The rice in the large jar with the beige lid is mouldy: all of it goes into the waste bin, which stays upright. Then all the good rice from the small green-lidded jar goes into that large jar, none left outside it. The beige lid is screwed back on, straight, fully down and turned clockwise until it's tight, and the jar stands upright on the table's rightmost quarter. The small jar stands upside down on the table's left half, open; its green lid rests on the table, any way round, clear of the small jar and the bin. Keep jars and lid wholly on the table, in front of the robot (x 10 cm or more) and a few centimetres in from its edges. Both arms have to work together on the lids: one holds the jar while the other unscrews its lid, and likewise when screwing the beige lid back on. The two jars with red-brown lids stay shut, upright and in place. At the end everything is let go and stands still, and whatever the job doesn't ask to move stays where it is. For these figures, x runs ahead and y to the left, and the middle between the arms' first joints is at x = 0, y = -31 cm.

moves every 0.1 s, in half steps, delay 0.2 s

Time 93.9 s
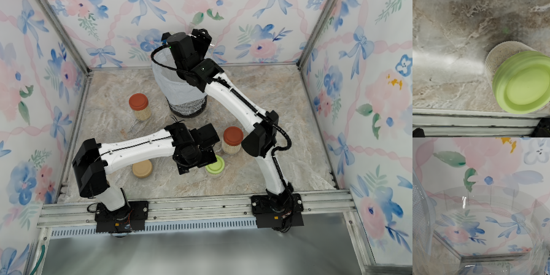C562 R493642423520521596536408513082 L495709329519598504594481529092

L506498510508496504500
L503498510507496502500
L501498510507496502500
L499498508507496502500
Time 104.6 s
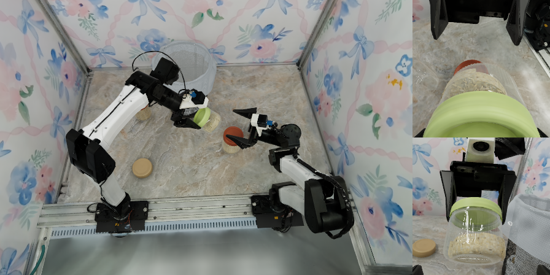C562 R520671356404486524527481595092 L496673359579560488475514404081

L507464502510504487490
L507478499505504491490
L503486497503502495490
L499488498
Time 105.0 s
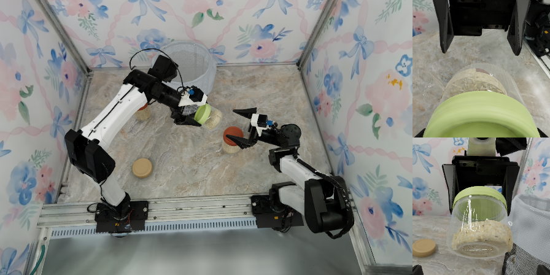C562 R520671356404486524527481595092 L497669360582555488473519405081

L499494498
L497496500
L499496498
L499496498
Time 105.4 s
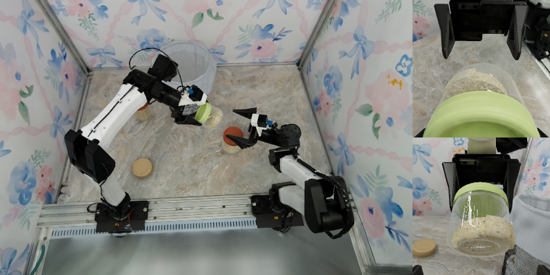C562 R520671356404486524527481595092 L498668360583554487473520406081

L497496500
hold
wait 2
L498504501
L498504501
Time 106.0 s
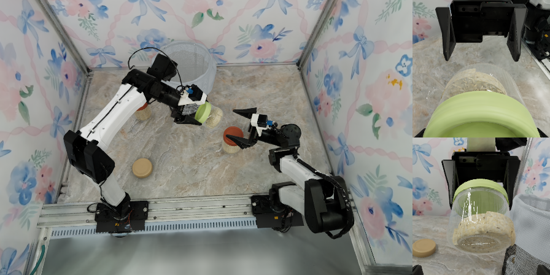C562 R520671356404486524527481595092 L498667360584553488473521406081

hold
R491500502
R483500504
R466498513500500503500
R455498524
R462498529498506504500
R478496526503510503500
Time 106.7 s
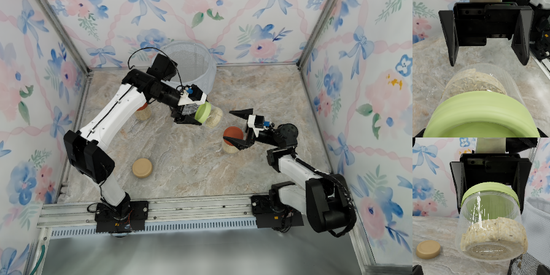C562 R516672354403485520523481596092 L498667360584553488473521406081

R495496525503510503500
R500494518503510503500
R500492516503508503500
R500492513504506502500
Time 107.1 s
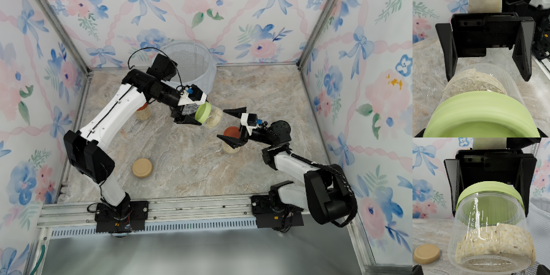C562 R512672356403485521523482596092 L498667360584554488473521406081

R497492513
R495492512
R479490515
R464492517
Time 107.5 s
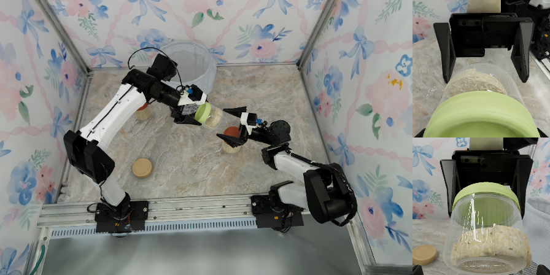C562 R511672357404484522525482595092 L498667360583554488473520406081

R451492523
R448496528497506500500
R458500527496508498500
R469502526496508498500
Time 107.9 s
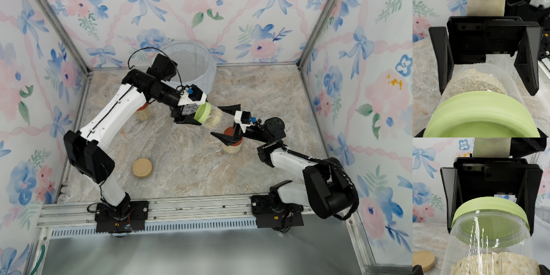C562 R505669357403483519523480595092 L497667360583554488473521406081

R485504520496508498500
R494506518496508498500
R499506514496506498473
R501506510496504498473
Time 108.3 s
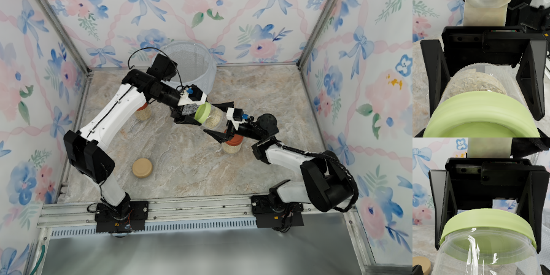C562 R500669359404483521524480595092 L497667360583554488473520406081

R499504508499502498485
R498504504499500498489
R498506504499500498489
R498504504499500498489
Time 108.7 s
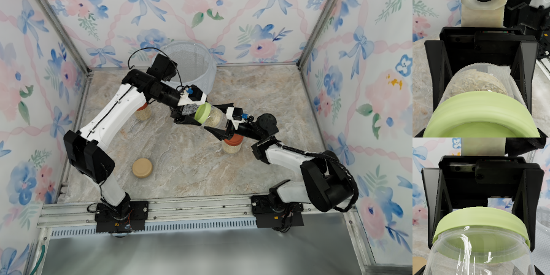C562 R500669360404483523526481595078 L497667360583554488473520406081

R500504503
R500504503
R501504502 L503500497483490501490
R501504502 L503500497467478504490
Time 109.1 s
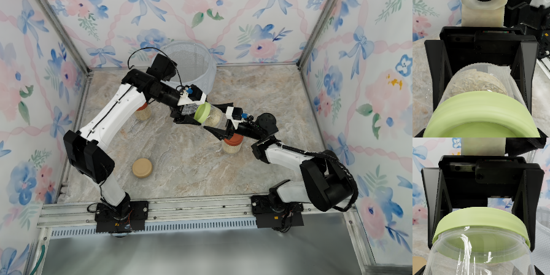C562 R500669361404484523526480595078 L497667360583554488473520406081

R501504502 L502500499437460509490
R500504500 L502500499414444512490
L501500502399434514490
L503500500392430515490
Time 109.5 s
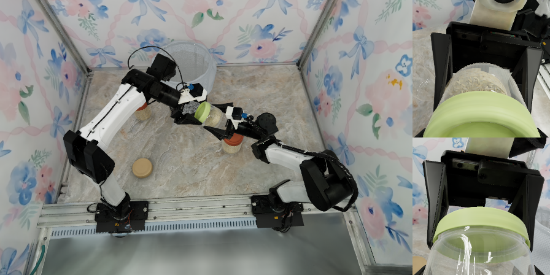C562 R500669361404484523526480595078 L497667360583554488484503401081

L501500502412442511490
L501500502434456508490
L501500502453468506490
L502500499461474504490
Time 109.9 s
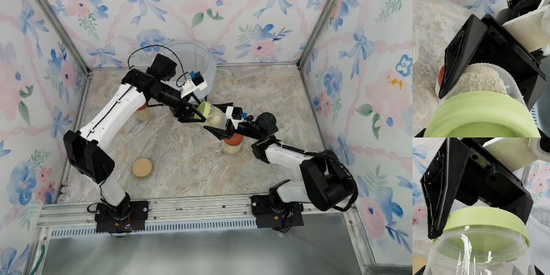C562 R500669361404484523526481595078 L497667360583555489514460410081

L500498500461474504490
L500498500459472503490
L494494499457470505490
L492492499454468504490
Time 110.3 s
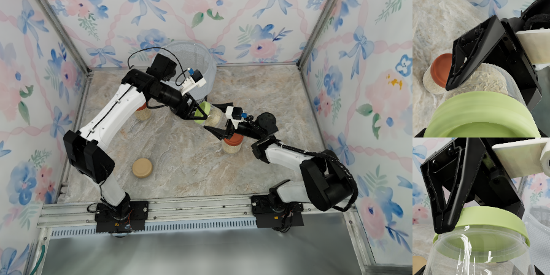C562 R500669361404484523526481595078 L497667360583555489527443423081

L489490499453468506490
L485486497451468504490
L479480497459472503490
R500496497 L475474498466478503490
